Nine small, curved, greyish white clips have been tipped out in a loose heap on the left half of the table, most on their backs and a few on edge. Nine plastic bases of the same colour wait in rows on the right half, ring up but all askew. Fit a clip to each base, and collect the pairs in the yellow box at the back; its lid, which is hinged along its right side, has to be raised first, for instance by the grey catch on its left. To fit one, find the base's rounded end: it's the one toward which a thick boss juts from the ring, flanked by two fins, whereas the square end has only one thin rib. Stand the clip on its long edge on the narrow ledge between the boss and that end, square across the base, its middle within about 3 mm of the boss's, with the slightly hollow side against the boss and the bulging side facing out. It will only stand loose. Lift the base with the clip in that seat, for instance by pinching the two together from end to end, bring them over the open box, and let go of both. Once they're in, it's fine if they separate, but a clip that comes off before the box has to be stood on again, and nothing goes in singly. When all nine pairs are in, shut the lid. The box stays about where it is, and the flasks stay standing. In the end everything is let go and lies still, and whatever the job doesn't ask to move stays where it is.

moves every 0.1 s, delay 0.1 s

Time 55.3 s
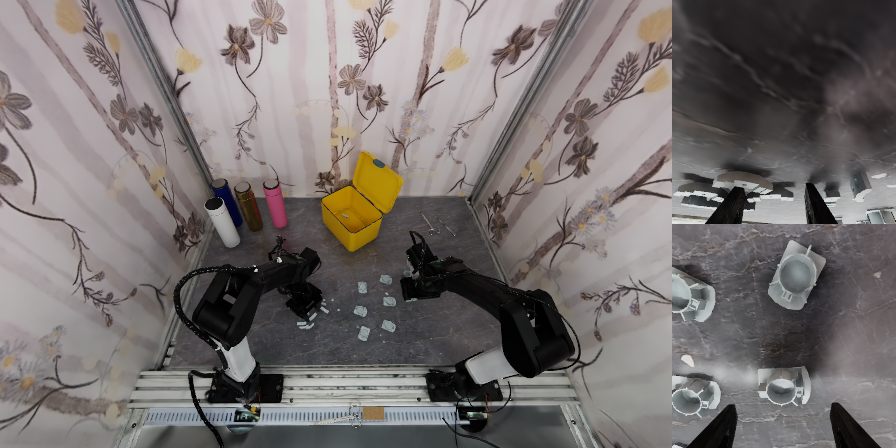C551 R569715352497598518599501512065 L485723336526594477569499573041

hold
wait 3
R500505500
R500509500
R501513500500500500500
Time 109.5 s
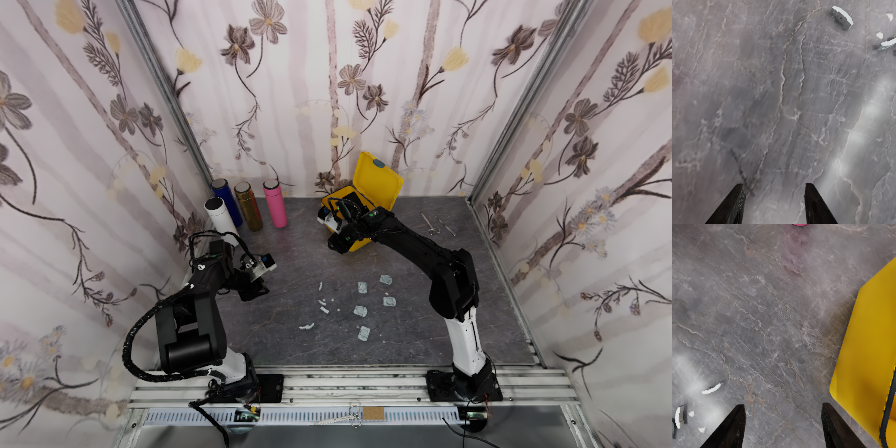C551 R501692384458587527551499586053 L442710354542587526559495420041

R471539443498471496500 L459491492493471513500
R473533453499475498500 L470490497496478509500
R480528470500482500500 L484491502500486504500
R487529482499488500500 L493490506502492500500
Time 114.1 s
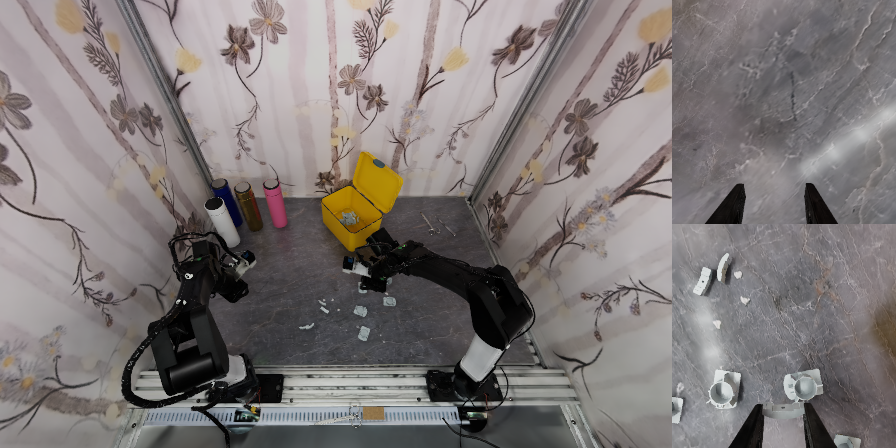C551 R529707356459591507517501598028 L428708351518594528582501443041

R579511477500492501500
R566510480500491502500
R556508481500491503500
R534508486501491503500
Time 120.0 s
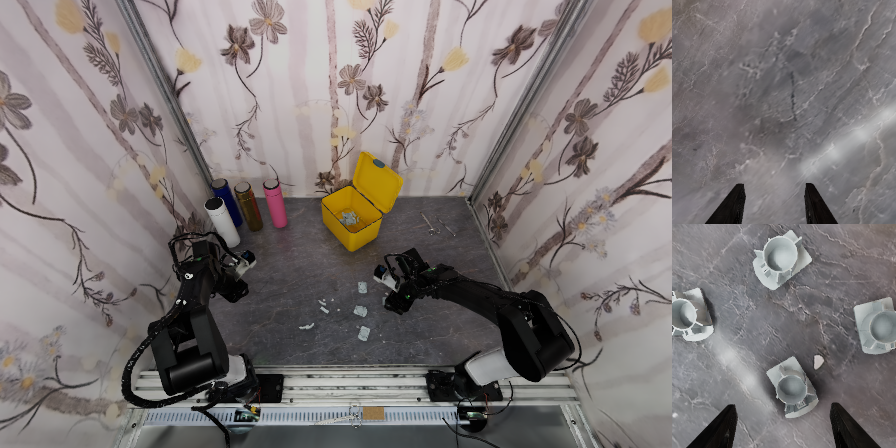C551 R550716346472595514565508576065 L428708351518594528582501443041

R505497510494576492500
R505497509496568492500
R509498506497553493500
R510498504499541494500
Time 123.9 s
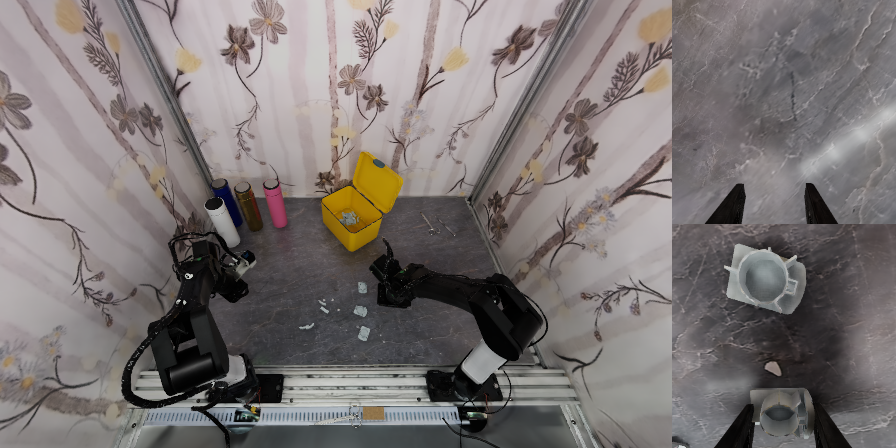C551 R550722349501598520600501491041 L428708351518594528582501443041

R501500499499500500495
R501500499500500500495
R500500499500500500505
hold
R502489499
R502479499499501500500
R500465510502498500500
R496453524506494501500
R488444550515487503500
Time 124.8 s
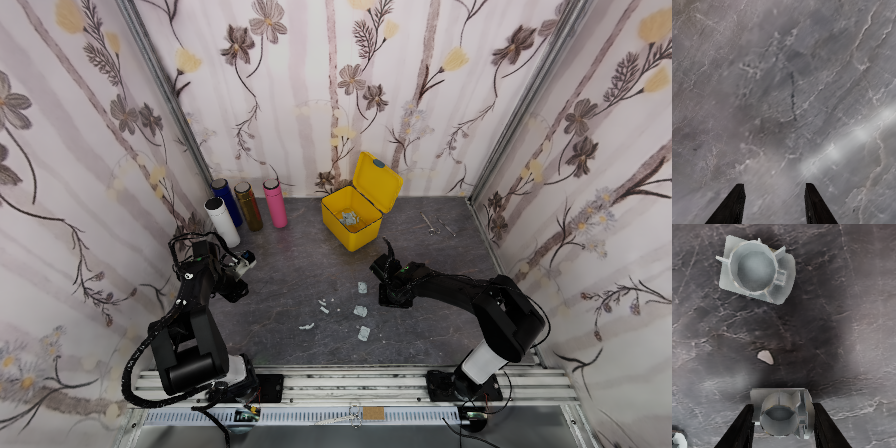C551 R550718348502598518600499492041 L428708351518594528582501443041

R486443567520481503500
R485443577523476502500
R481443583525472501500
R479445586526471500500
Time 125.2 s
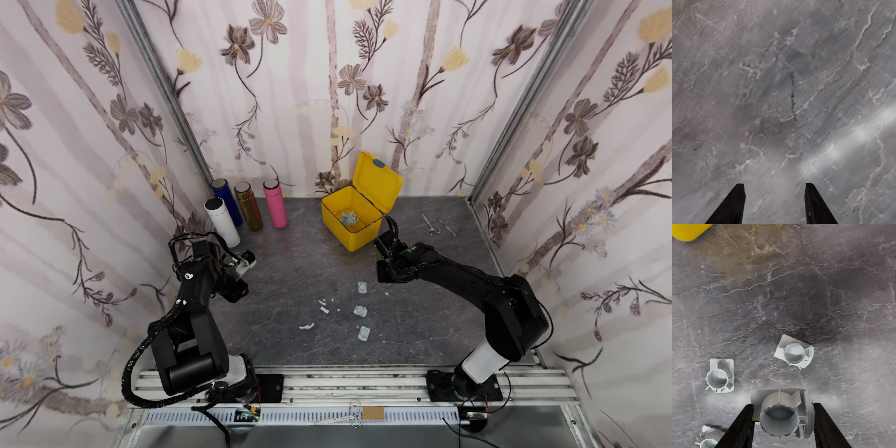C551 R547703366494594535600504506041 L428708351518594528582501443041

R477446587526470500500
R472447587526470502500
R468447587526470503500
R453457584523473504500
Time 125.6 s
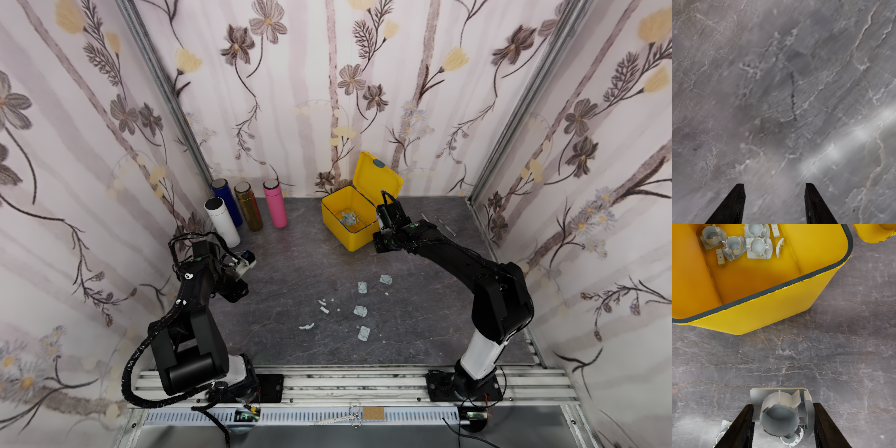C551 R542690392484584551595500531041 L428708351518594528582501443041

R441467580519476505500
R436477575516480506500
R440483570514483506500
R452501553510487505500
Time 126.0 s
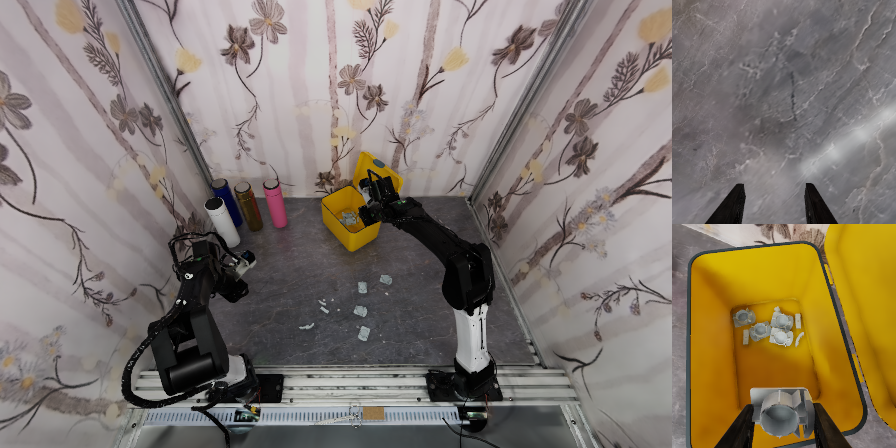C551 R528683418471574560588496547041 L428708351518594528582501443041

R462517539507490503500
R473535526504493502500
R475541526504495502500
R476539527505496503500
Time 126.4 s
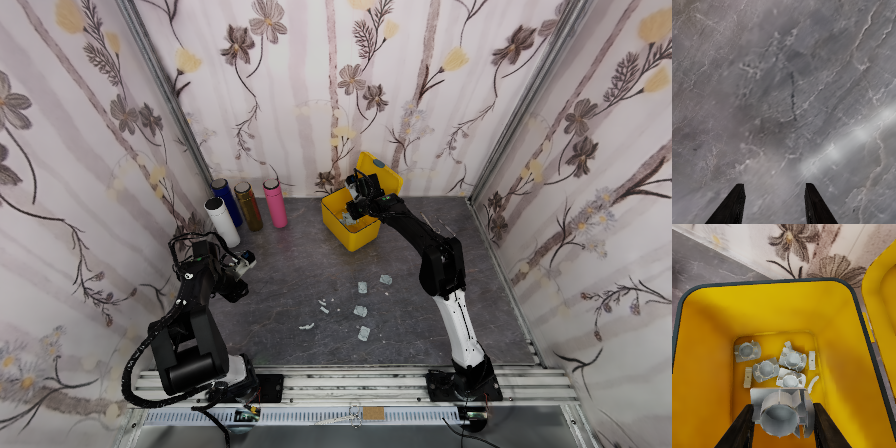C551 R519694430467573560585496552041 L428708351518594528582501443041

R476532530507496504500
R478517526508496505500
R480505522509496505500
R483491517509496505500
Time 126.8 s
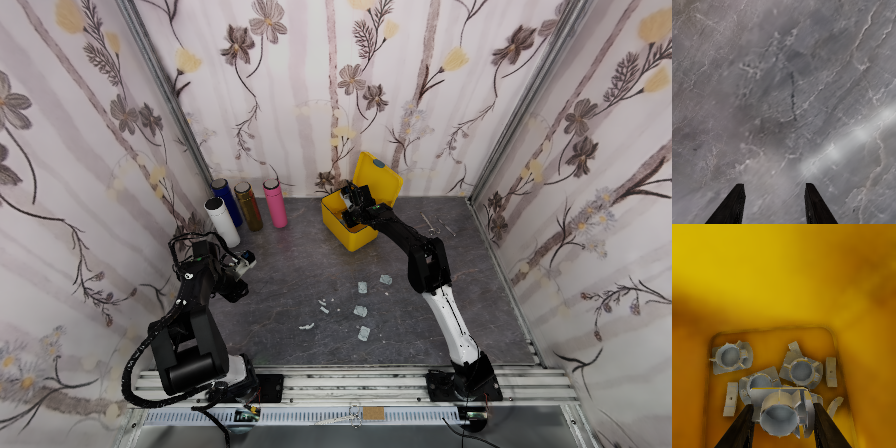C551 R516710434467575558585496553041 L428708351518594528582501443041

R485483514509497505500
R486481511508497505500
R487483510507497504500
R488485509506497504500
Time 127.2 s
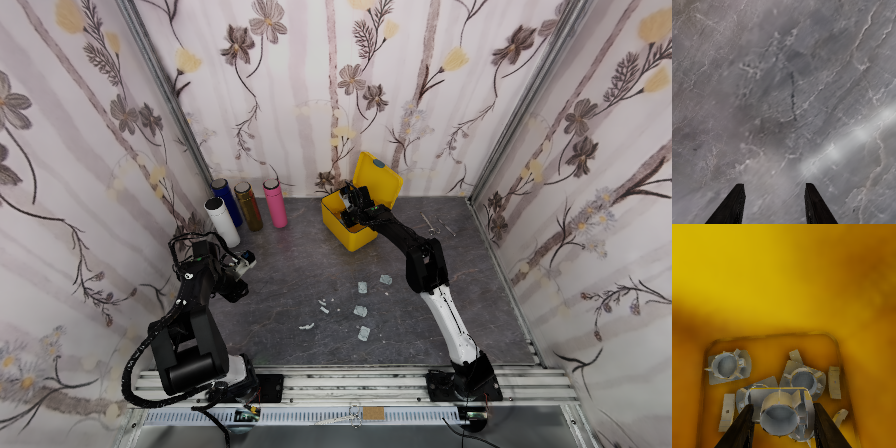C551 R514711436466573560585496553041 L428708351518594528582501443041

R489485509506497504500
R491490506505497503500
R494497503503497502500
R496500501
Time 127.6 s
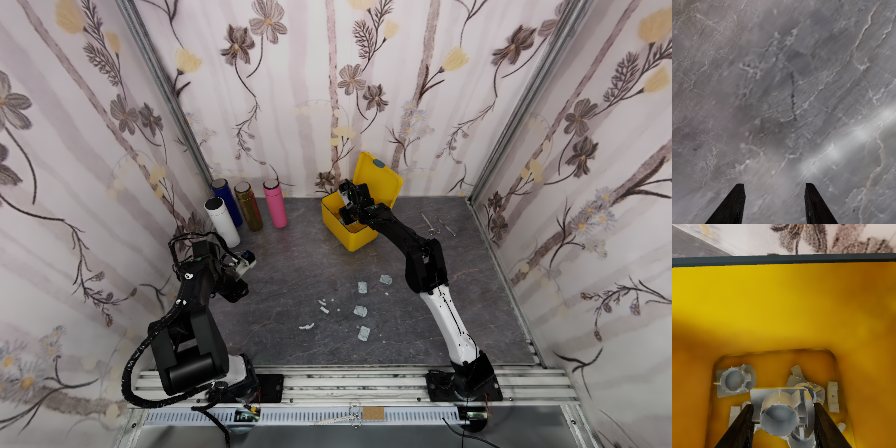C551 R512708438464569562584496554041 L428708351518594528582501443041

R498502500
R500503500
R501503499
R501503499
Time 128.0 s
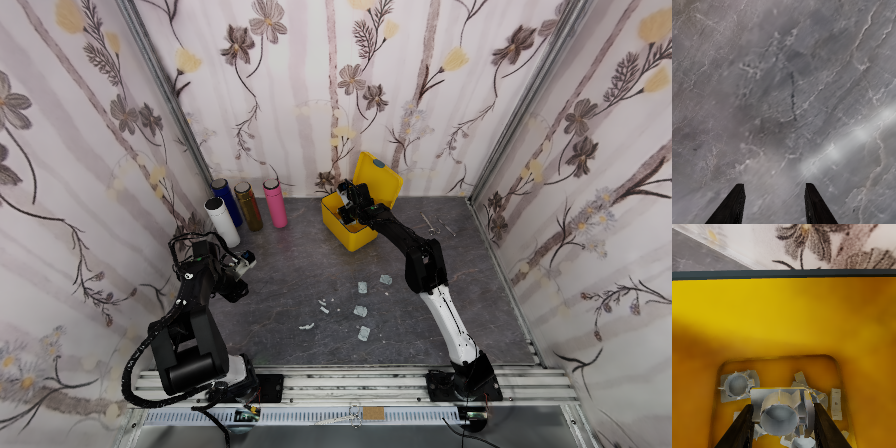C551 R511707439462568563583496556041 L428708351518594528582501443041

R501501499
hold
R501501499
R501502499
R501502499
R501502499
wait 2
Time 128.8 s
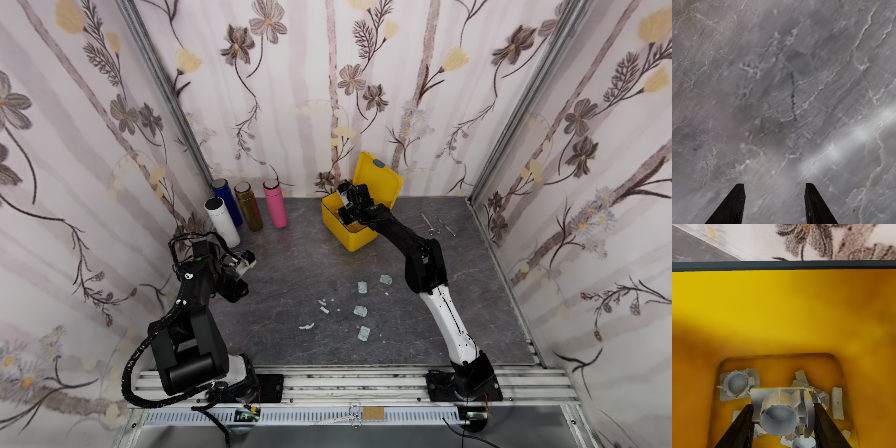C551 R511708439462568562583496556041 L428708351518594528582501443041

hold
R501498500
R500498500
R500497501
R500496501
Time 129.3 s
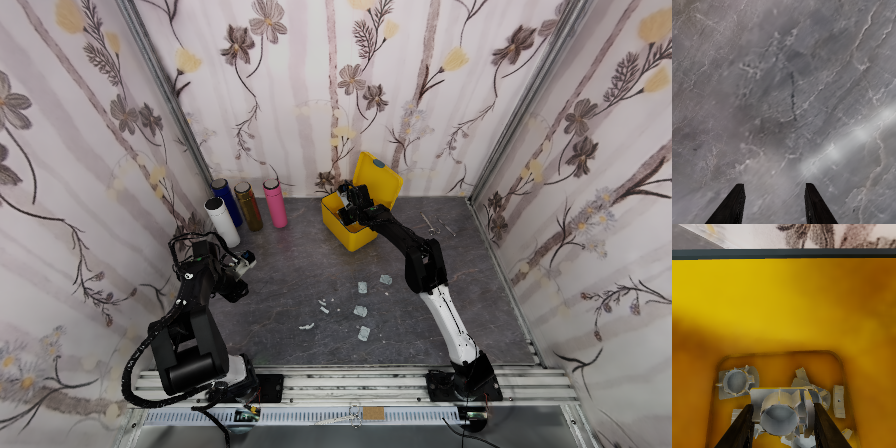C551 R511709438462569562583496556041 L428708351518594528582501443041

R500496501
R500496501500501500514
R500496501500501500513
R500496501500500500509
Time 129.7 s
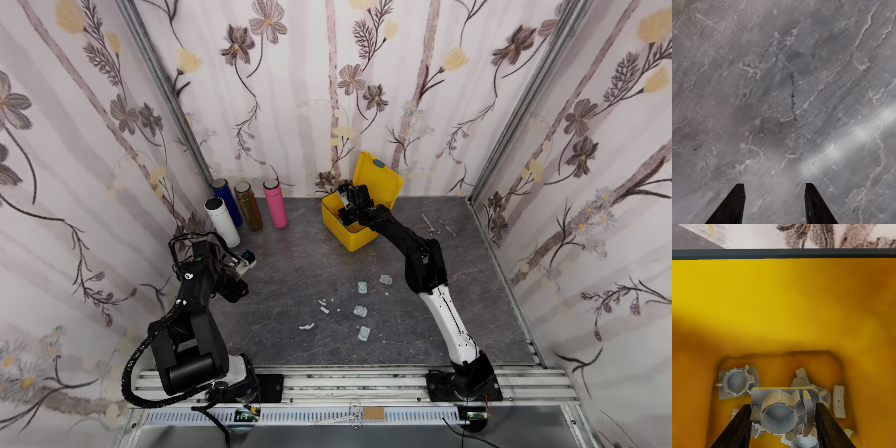C551 R511709439462569562583496556049 L428708351518594528582501443041

R500498500
hold
R501503499
R504493495
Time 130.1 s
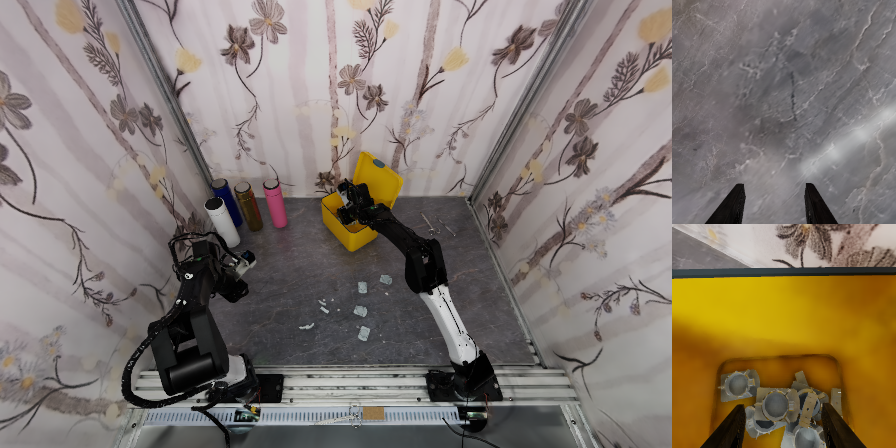C551 R511707439462568563583496556053 L428708351518594528582501443041

R508485492
R513468486
R518447481
R517423479503501501500
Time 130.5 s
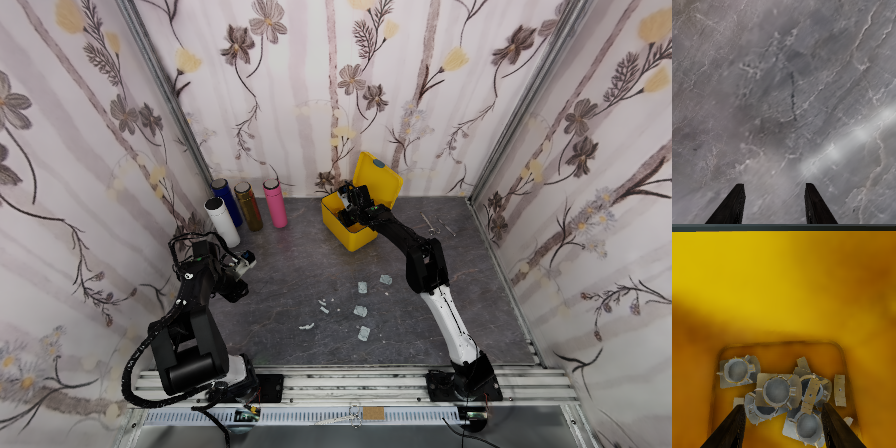C551 R513709436463572559583496556053 L428708351518594528582501443041

R516412478505500502500
R511423468503504502500
R506444456498509500500
R495472436492519498500
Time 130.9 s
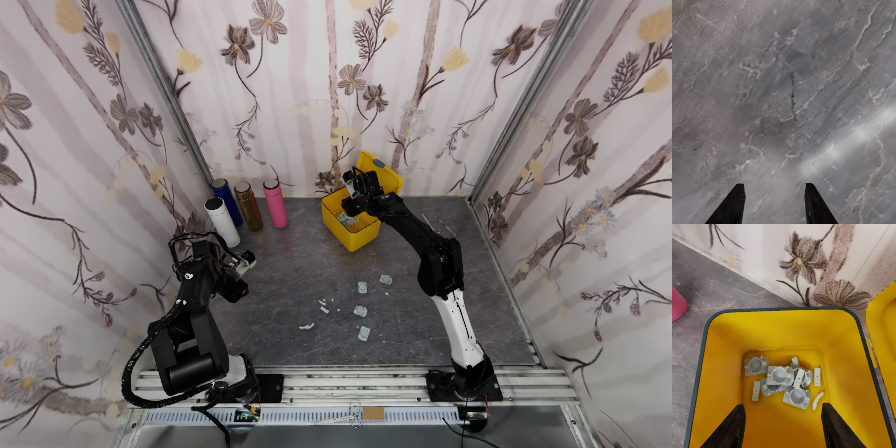C551 R516684429462568563584496555053 L428708351518594528582501443041

R482488420488528498500
R478498409486535497500
R482499408487540498500
R495513417488543499500
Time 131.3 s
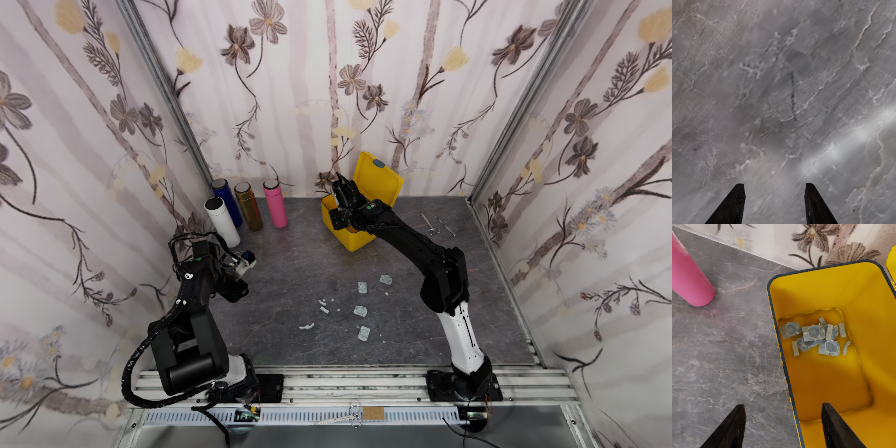C551 R507680408474574561591498542053 L428708351518594528582501443041

R504524425489545500500
R507534431490545501500
R505544433491544501500
R501554432490543501500
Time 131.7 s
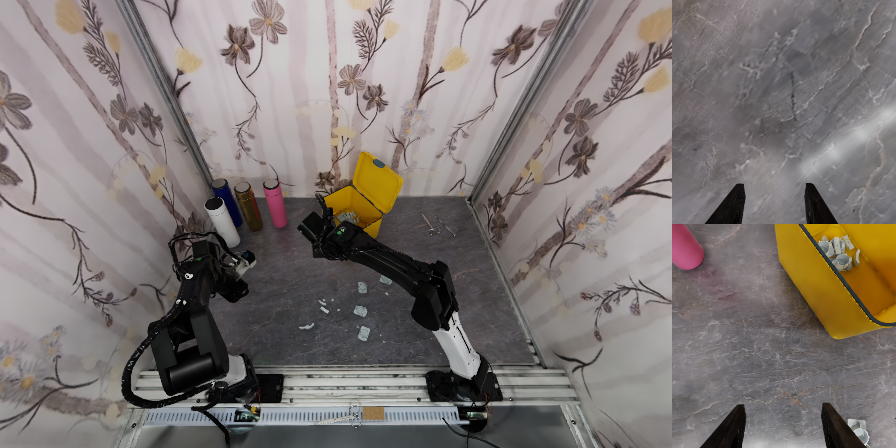C551 R497687378495583555600502505053 L428708351518594528582501443041

R496559428489541500500
R497552434490538500500
R500543441492535500500
R506535458494529500500
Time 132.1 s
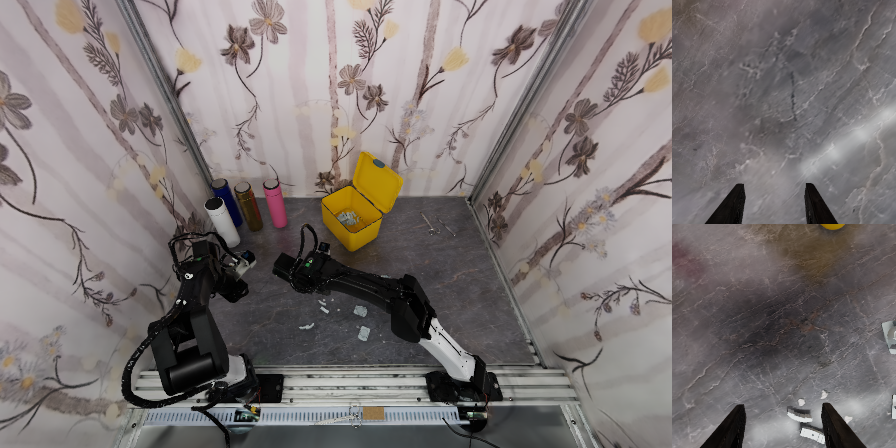C551 R490705356510589545596503472053 L428708351518594528582501443041

R509531470496522499500
R512527484497515498500
R513526493498510496500
R514522497499506495500
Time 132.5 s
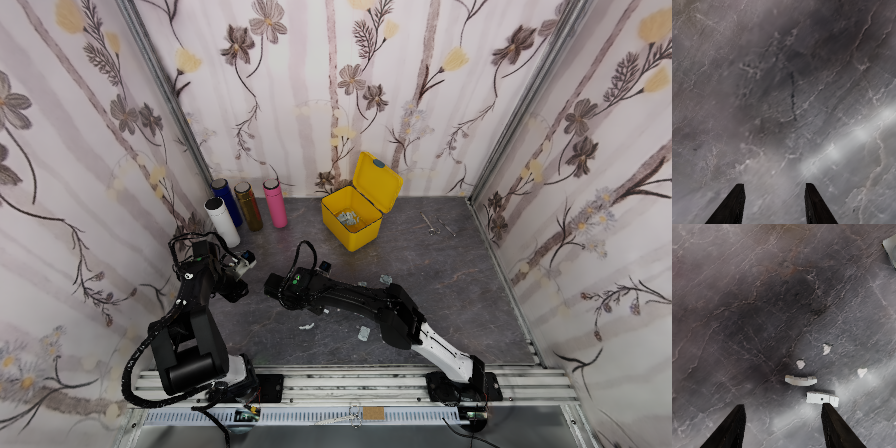C551 R488712346514591539589506454053 L428708351518594528582501443041

R513517498499504495500
R513513499499503495500
R512509499499502495500
R513509499499501494500
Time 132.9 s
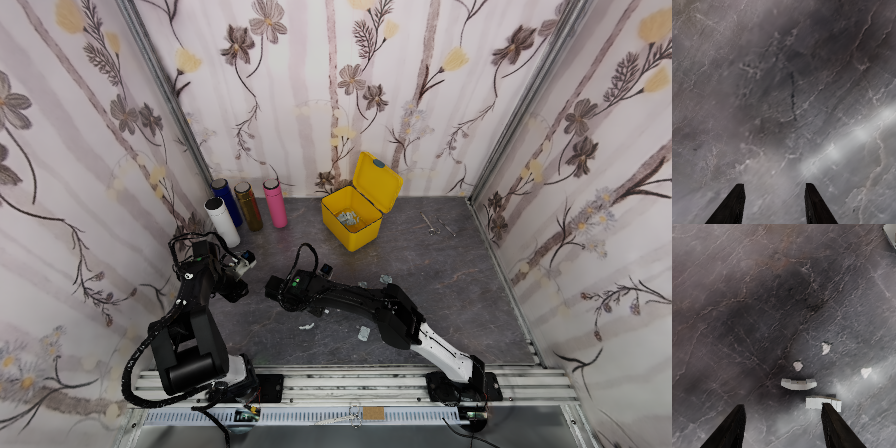C551 R488715346515591538587506452053 L428708351518594528582501443041

R513509498499501494500
R512508499499501494500
R509505499499501496500
R507502500500500497500
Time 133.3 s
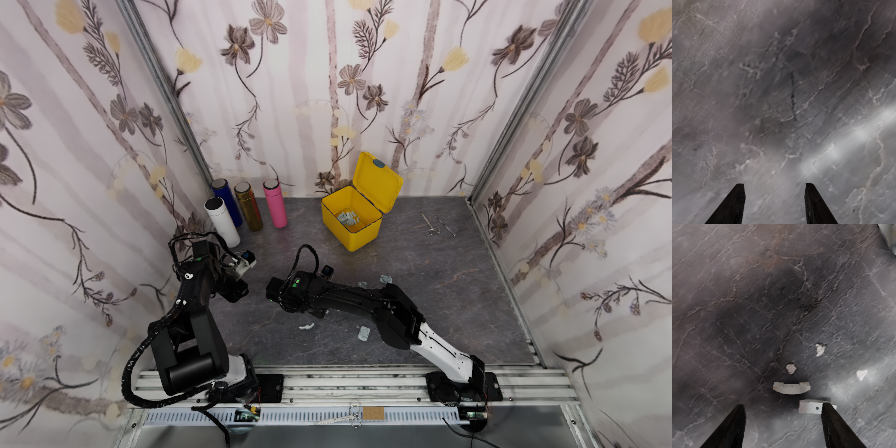C551 R490717346517591537587503451053 L428708351518594528582501443041

R505500500
R504498501
R501496501
R501496502
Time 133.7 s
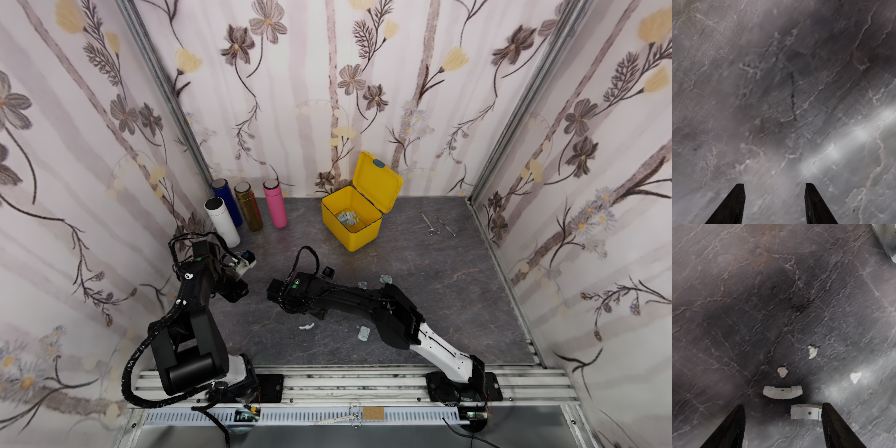C551 R491718345520591537587501451053 L428708351518594528582501443041

R500497502
R500497501
R500497501
R500497501
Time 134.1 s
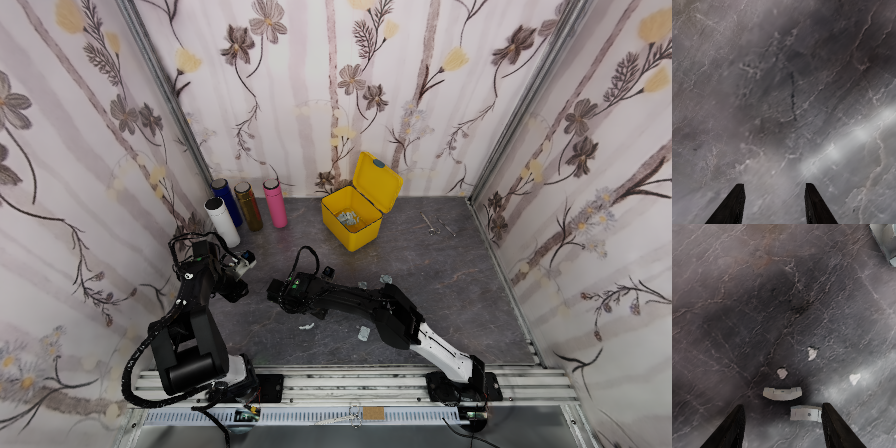C551 R492718345520591537587501451053 L428708351518594528582501443041

R499497501
R499497500
R499497501
R500503502500501501487
R500508502500501500487
R500511503501501501492
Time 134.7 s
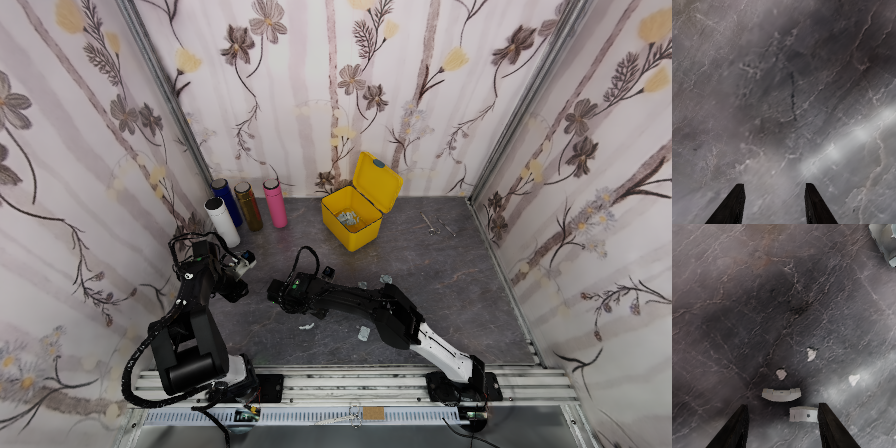C551 R492718345521590537587500451045 L428708351518594528582501443041

R499513504
R498511504
R495505505
R494501505501501503500
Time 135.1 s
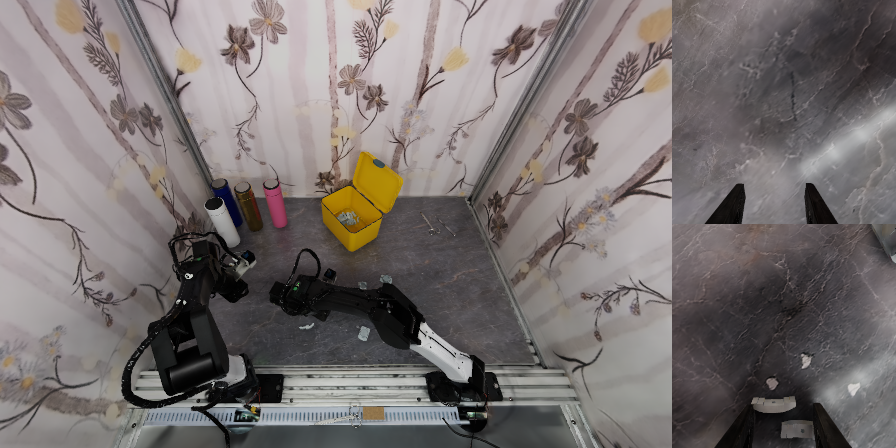C551 R493721345522590537587499451041 L428708351518594528582501443041

R495501504
R495501503
R495501503
R495501502
R495501502
R497502501
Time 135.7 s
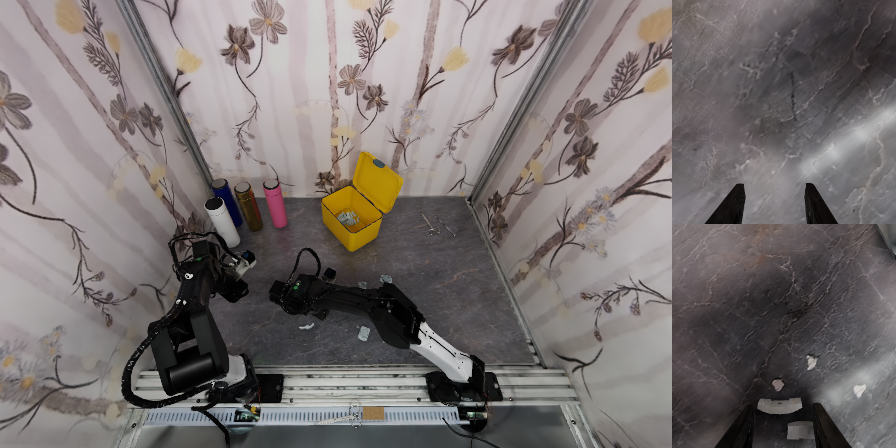C551 R493721346521590538587501450041 L428708351518594528582501443041

R498503501
R500504500
R501504500
R501504499
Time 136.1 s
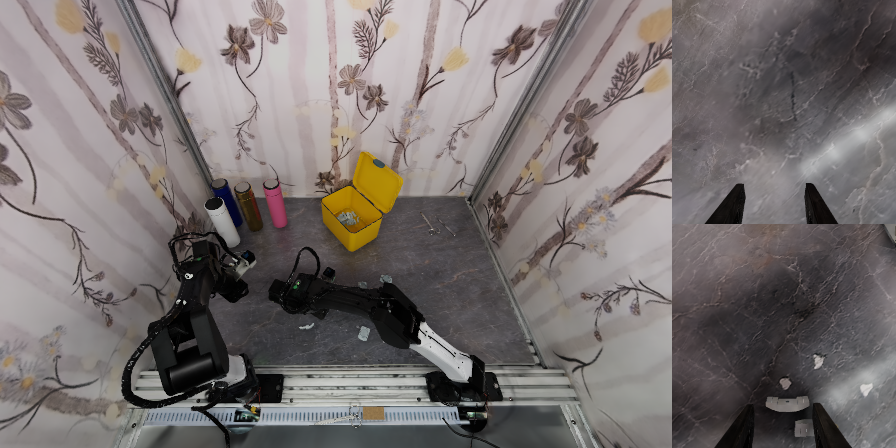C551 R492721347520590538587502450041 L428708351518594528582501443041

R501503499
R501502499
hold
hold
R501501499500499500483
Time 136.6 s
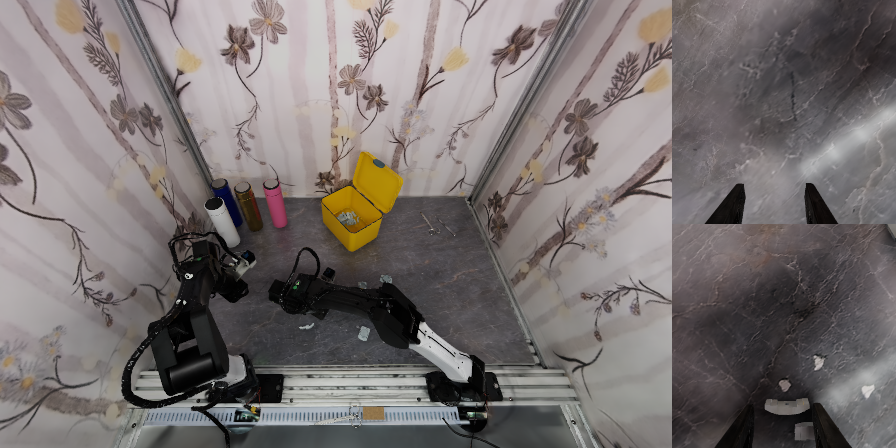C551 R492722347520590538587502450041 L428708351518594528582501443041

R501501499500499500483
R501501499500499499490
R502501498
R502500498
